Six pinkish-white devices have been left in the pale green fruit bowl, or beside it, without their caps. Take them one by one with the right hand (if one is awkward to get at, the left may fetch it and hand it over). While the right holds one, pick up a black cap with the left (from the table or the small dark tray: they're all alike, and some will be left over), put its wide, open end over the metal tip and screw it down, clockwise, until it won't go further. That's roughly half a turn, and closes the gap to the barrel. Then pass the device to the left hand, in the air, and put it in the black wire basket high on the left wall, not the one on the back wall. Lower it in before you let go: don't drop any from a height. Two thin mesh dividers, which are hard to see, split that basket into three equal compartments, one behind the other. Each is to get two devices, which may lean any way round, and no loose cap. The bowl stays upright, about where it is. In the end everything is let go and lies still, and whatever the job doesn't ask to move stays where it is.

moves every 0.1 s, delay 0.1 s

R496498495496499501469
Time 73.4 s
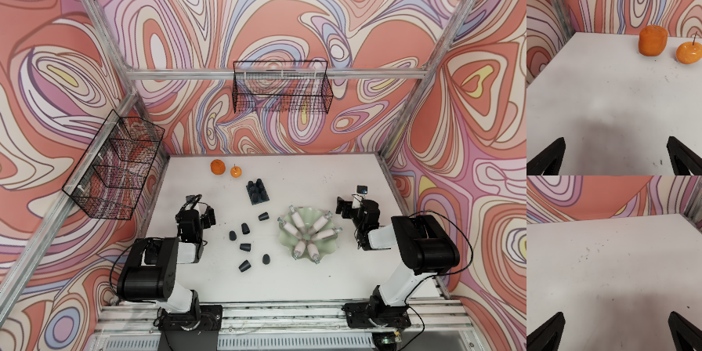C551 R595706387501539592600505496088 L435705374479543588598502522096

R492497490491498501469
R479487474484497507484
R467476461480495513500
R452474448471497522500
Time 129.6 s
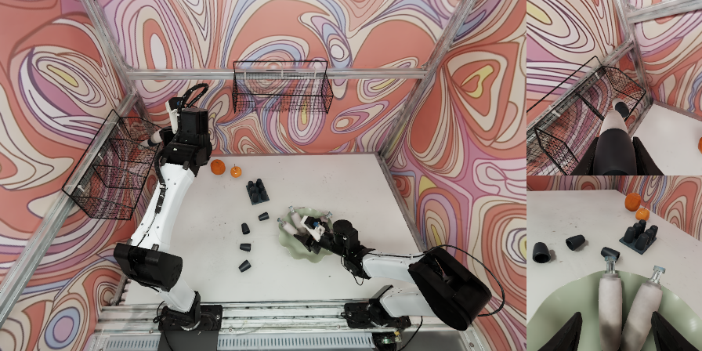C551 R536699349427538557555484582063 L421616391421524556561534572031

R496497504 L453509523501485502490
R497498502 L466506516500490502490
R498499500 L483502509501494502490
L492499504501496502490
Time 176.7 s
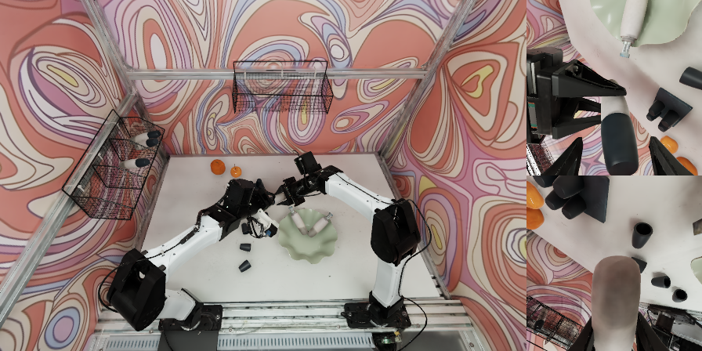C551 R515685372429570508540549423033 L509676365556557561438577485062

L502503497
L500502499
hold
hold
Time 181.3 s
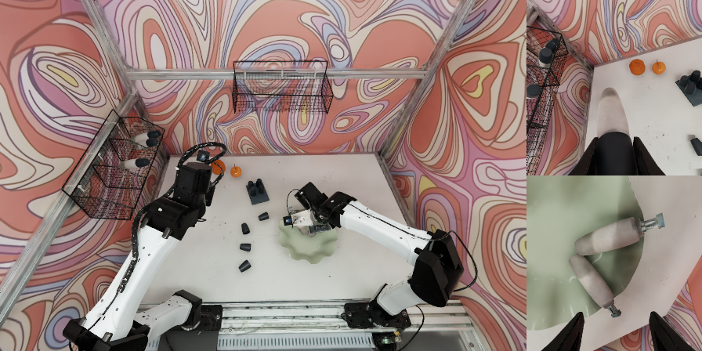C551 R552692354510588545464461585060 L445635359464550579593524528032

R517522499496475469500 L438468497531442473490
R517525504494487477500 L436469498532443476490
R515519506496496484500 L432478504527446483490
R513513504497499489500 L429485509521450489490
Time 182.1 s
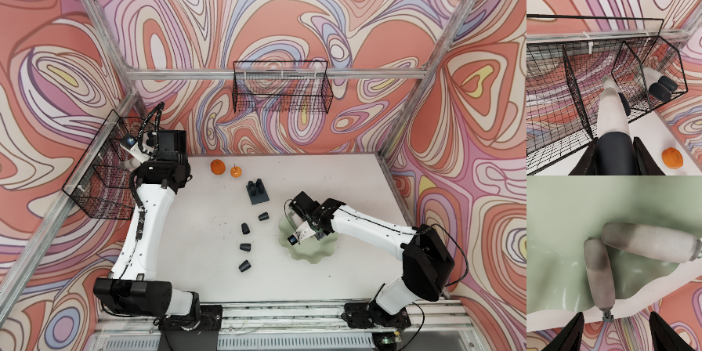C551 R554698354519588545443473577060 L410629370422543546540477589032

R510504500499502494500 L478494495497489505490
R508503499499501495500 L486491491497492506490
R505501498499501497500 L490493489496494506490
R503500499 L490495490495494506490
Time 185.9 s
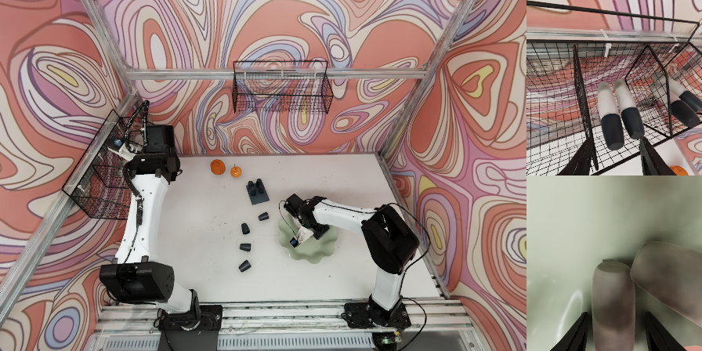C551 R560715357537588530441497581051 L410630365424545548541475588044

R502502498 L588516498487549505500
R501501499 L586541529477549504511
L584558549470547504511
L579568552467545503506
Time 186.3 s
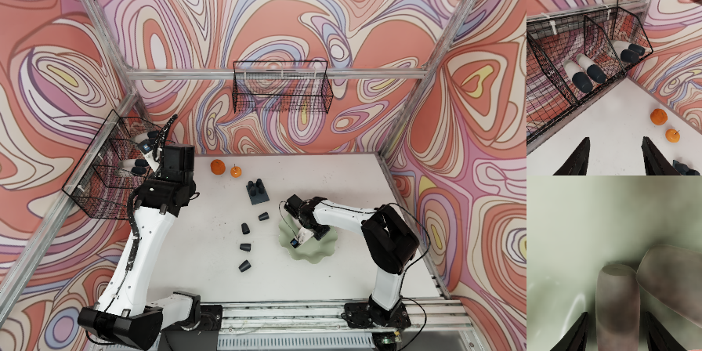C551 R560715357538588530441498581051 L436638370451554568580495560054

L578570545466544502500
L576560536471544500500
L576553532474543499500
L577554532475543497500
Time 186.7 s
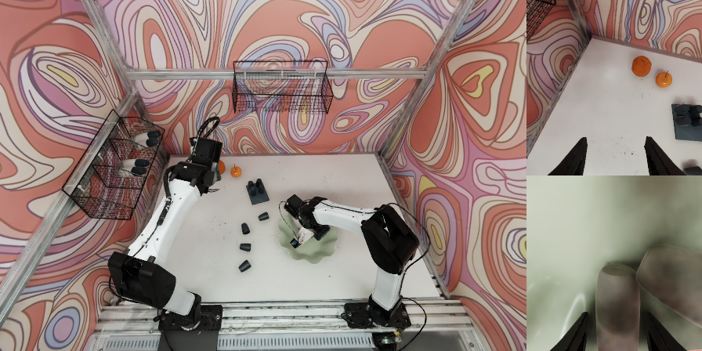C551 R560715357538588530441498581051 L456659383475575561596512524054

L577556531474542496500
L577558528474542494500
L576558524474541493500
L570558523475536492500
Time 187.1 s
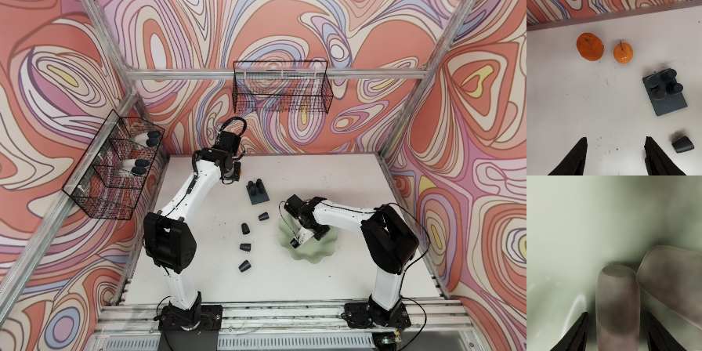C551 R560715357538588529441498581051 L473675396494588548599513490054

L564559522476532492500
L547565513478522495500
L532570503480514497500
L520556488482509499500
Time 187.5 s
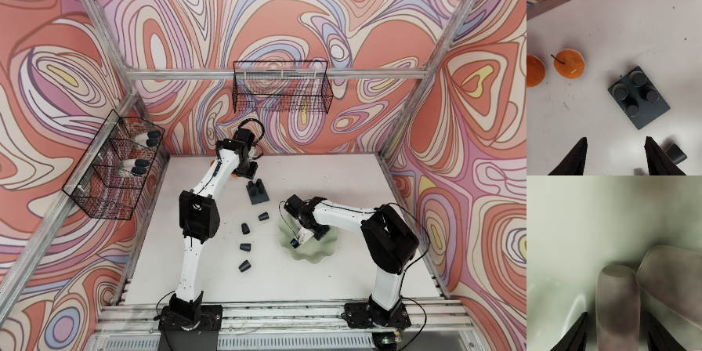C551 R560715357538588529441498581051 L485695406505595530594506466054

L515538484486506498500
L514516485492504497500
L514505488495503496500
L514504489496502496500
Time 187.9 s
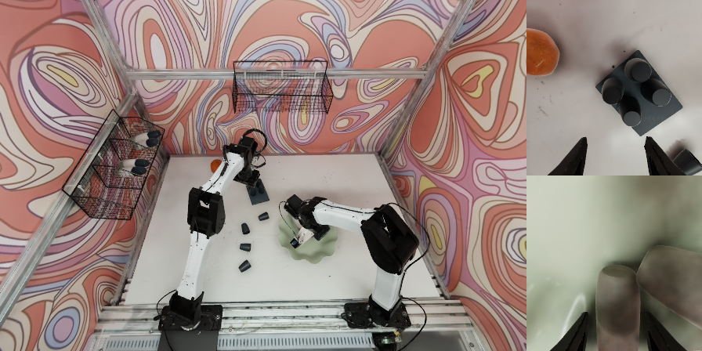C551 R560715357538588529441498581051 L486703405504598522593505463054

L514504489496502496500
L514504489496502496500
L513504489496502496500
L512504490496502497500
L507502493497501498500
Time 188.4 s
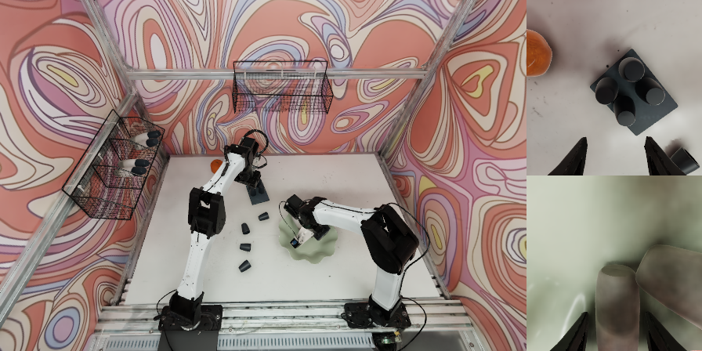C551 R560715357538588530441498581051 L488704403506598520592502461054

L503500496
hold
hold
hold
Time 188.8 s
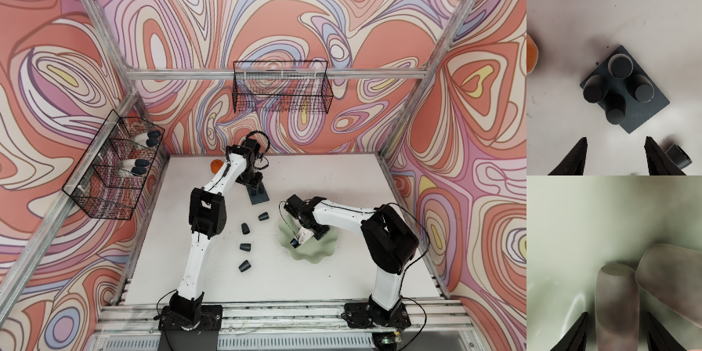C551 R560715357538588530441498581051 L490705402507598518592501461054

L498500501
L498500501
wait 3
R500500499499500500460 L500508504499494499500
R500500499499500500460 L501516506497489498500
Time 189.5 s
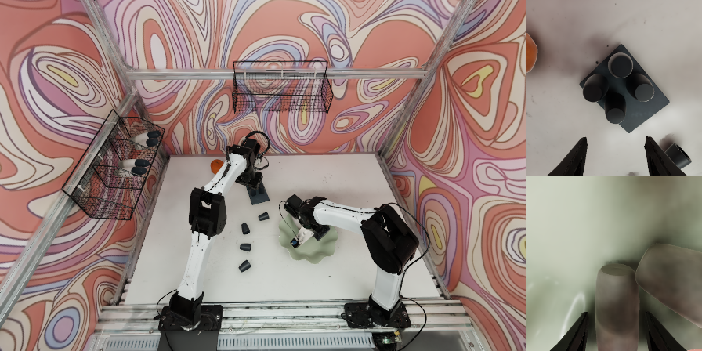C551 R560715357538588530441498581033 L489705402507598518592500462054

R500501499499500500468 L502526506496491499500
R500501500500500501468 L502534505495495500500
R500500500500500501468 L502535505495498501500
L503530509497499501500
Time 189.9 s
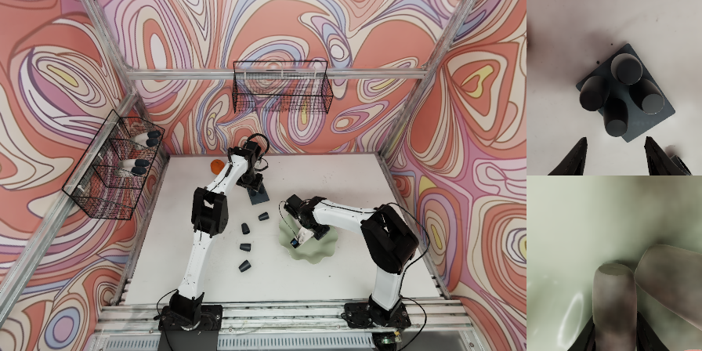C551 R561715357538588529441499581033 L490712402505599513595499468054

R497491496504502505490 L504518509
R495481492508503509490 L502510506
R487465490513510519490 L500504501500501500460
R479451490518516529490 L499503499499502500460
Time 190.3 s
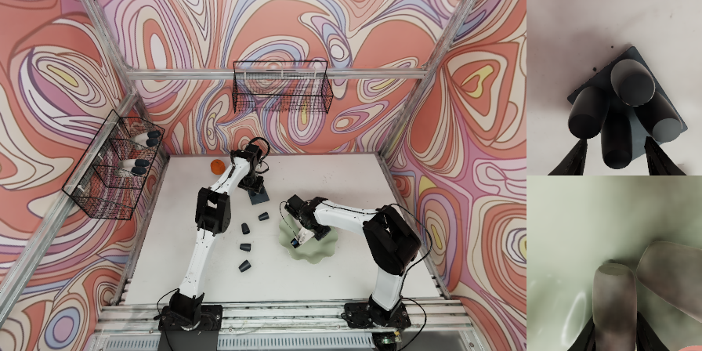C551 R561712356535588531445493583033 L490716404505599513595499469036

R468447501519530541490 L500503499499502500465
R465453508517541549490 L500503499499502500471
R465467512511548551490 L501488500503502499471
R464473514507551552490 L501473502507502498471
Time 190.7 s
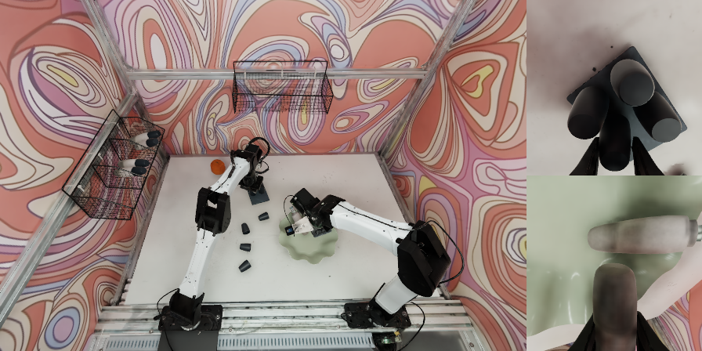C551 R553698356513591539482463591033 L490716404505599512595499469031

R464474516504552553490 L501451506513497496490
R462472517502552554490 L501430512519493494490
R460477519498553553490 L505416504525477486490
R459483521495553552490 L506413492528462478490
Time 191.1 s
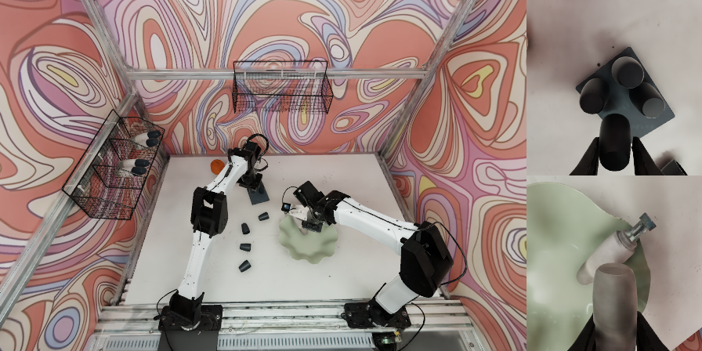C551 R546697358494593536544470584033 L490704403509597523597497475031

R461488518491553551490 L506426470524450470490
R463494515487553550490 L513434463524444463490
R462491516485551551490 L514443458520443456490
R461488516483550552490 L513448457517444452490
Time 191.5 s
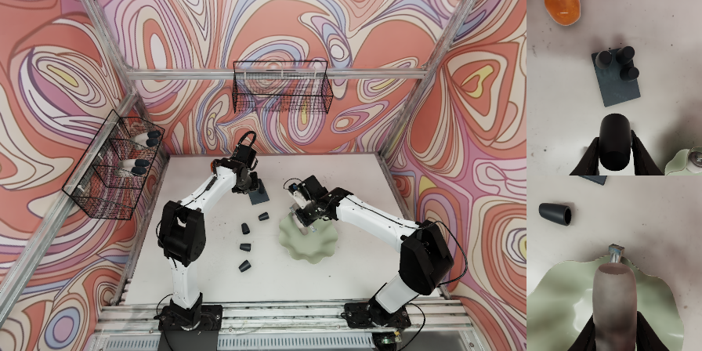C551 R539696361475591534587506549033 L490687383516589543594472521031

R460485518480548552490 L510449458514446447490
R458481519478547552490 L510448457511449444490
R458479520475544552490 L510448456508454440490
R458478519472542552490 L510447456505459437490
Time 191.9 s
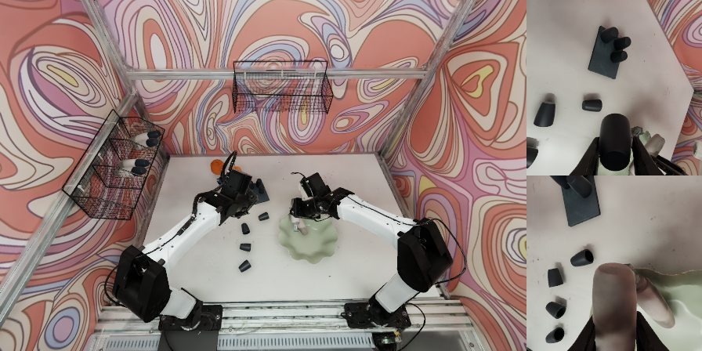C551 R530695365452582532584553489033 L493675360532571563543430557031

R459476518469539552490 L514452464505471442490
R460475518467536551490 L518457472506481449490
R461469520469530548490 L520484494501488468490
R462463523472525545490 L519508511496493484490
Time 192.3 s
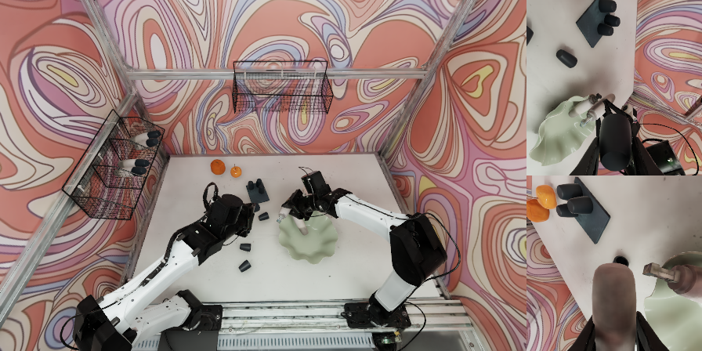C551 R523693369436571530549568445033 L497667349545554571501420560031

R470468519481517534490 L513510517497495493490
R478473516490510524490 L509503513500498496490
R483472513499504517490 L506490507504499495490
R486472512504501513490 L505485507506500495490
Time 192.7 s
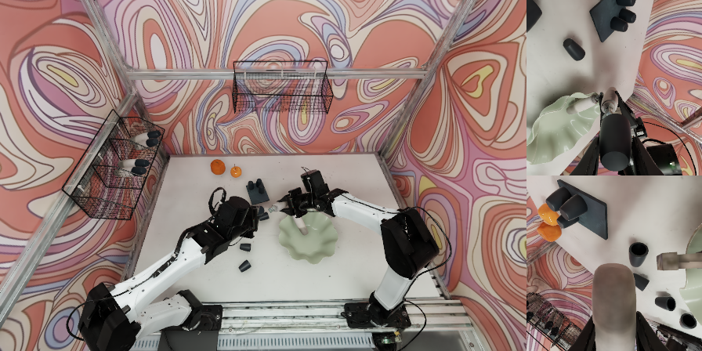C551 R519693371428564527524559423033 L499673351544559568497425566031

R488473512507499511490 L505486506506500495490
R489474511508498509490 L505486506506500496490
R489475511508498509490 L504488504505500496490
R489475510508498508490 L502492503503500498490
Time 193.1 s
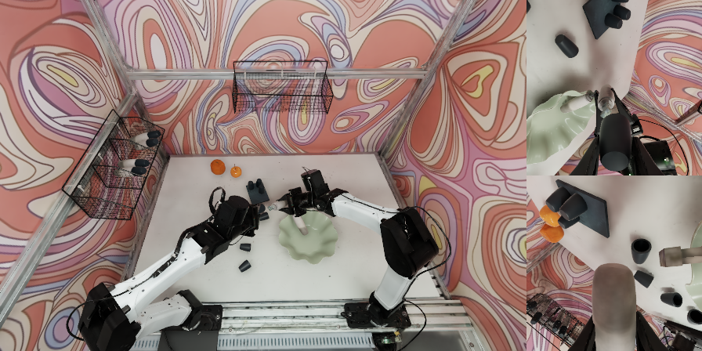C551 R518692371426562527521559422033 L500671353545555570495423564031

R490478510508498507490 L500495502
R493483508507498505490
R495489505505499504490
R498494503503499502490
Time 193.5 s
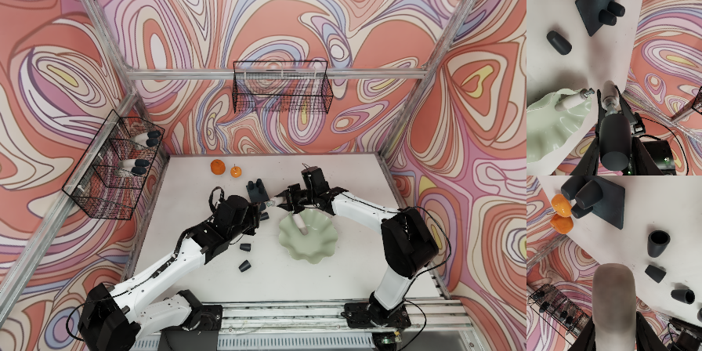C551 R516687374423556529519564426033 L500670353546553571494422562031

R499497502
hold
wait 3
L508499507500501501505
L515498514499501501500
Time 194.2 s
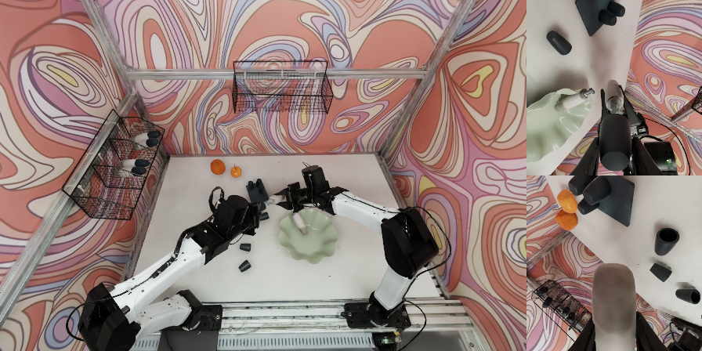C551 R515686374422555530519566427032 L500670353546554571494422562031

L516504516497501503500
R501502499 L513509515497500503500
R501502499 L507508508498500502500
R501502499 L505504505
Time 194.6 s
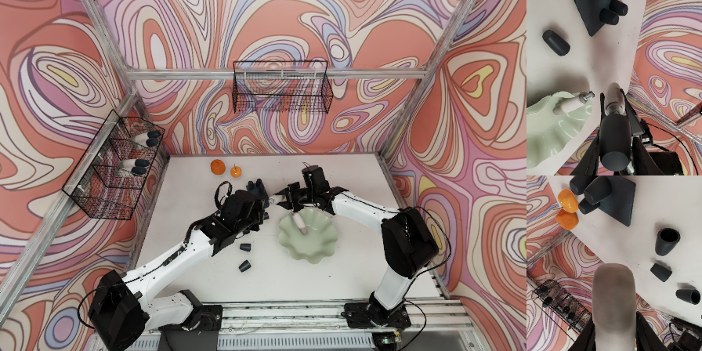C551 R515686374422555530519566427032 L503673357544558569497425566031

R501502499 L504499504
R501502499 L503498503
R501502499 L503498503
R501502499 L503498503
R501502499 L503498503
R501502499 L503498503
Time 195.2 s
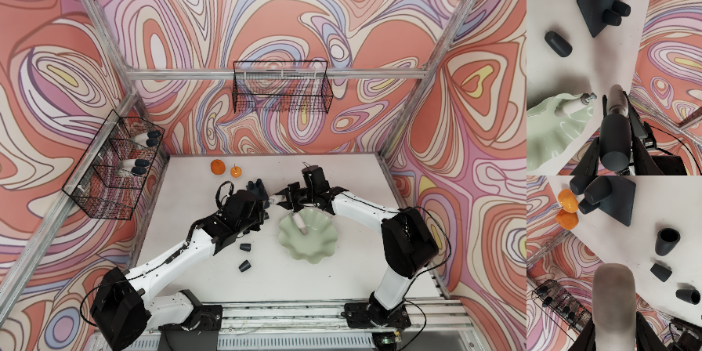C551 R515686374422555530519566427033 L504673358544558569497425566031

R501502499 L502498501
R501502499
hold
hold
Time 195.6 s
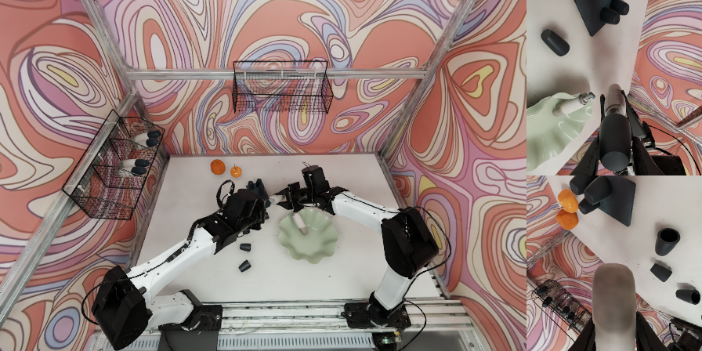C551 R515686374422555529519566427032 L505673358544558569497424565031

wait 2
L504505506498500502500
L509510511497500503500
L511513512496500504500
R499501498 L509513510496500503500
R497500497 L505511508497500503500
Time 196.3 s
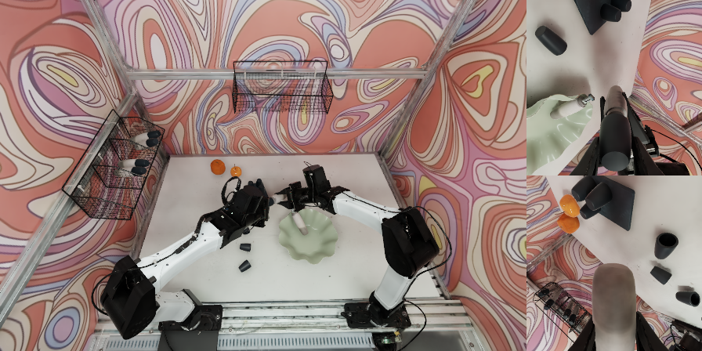C551 R517687375423556531518566427032 L508675362543560567499426567031

R497500497 L504510507497500502500
R497500497 L502508504
R497500496 L500506502
R495499495 L499504500499500501514
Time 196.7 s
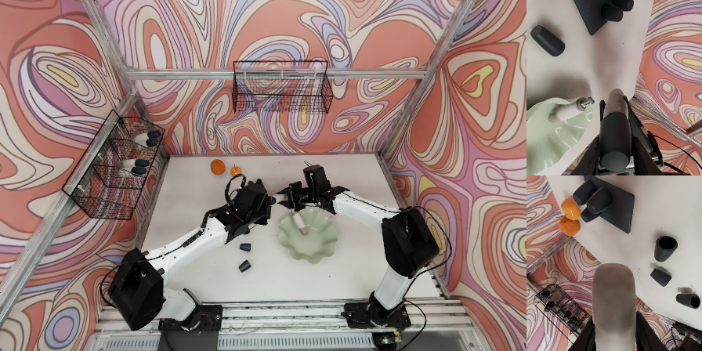C551 R517687376424556532518566427032 L509676363542562567499427568031

R495498495 L498502499499500501510
R496499496 L497502497499502498506
R501499501 L497501494499503496500
R505500505 L498502493499505493500
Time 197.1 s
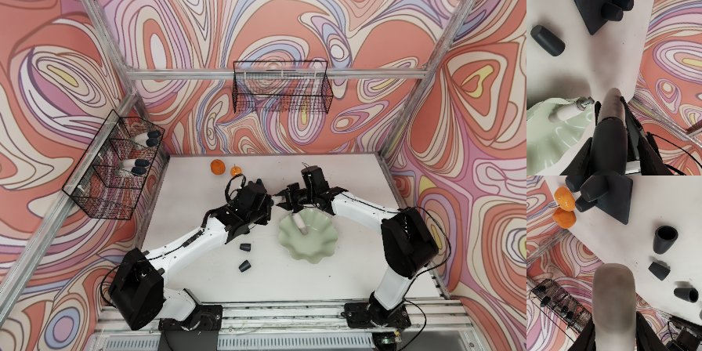C551 R515686373421555528520565427032 L510676363544561566499427568041

R505500505 L498503493499507490500
R504500504 L496504496499506489500
R503500503 L496504499499506490500
R503500503 L498502498499505492500
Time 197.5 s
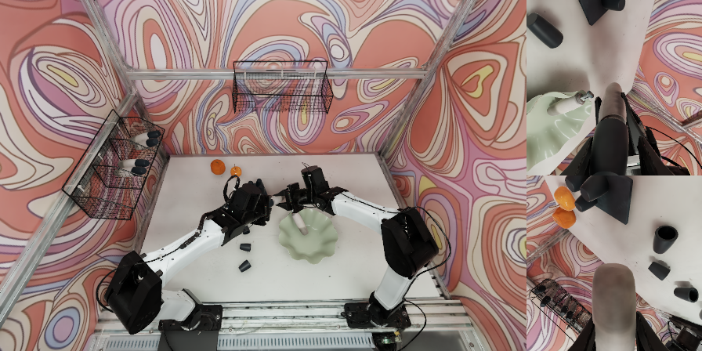C551 R515686373422555528520565427032 L510676363552557564496427568041

R502500503 L497501498499504495500
R502500502 L497502496499503497500
L496504496
L496504496
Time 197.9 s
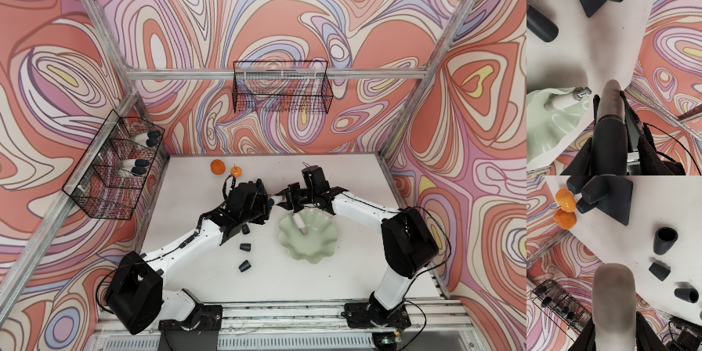C551 R515686374422555529519565427032 L510676363555555562495427569041

L495504496
L495505497
L495505497
L495504497
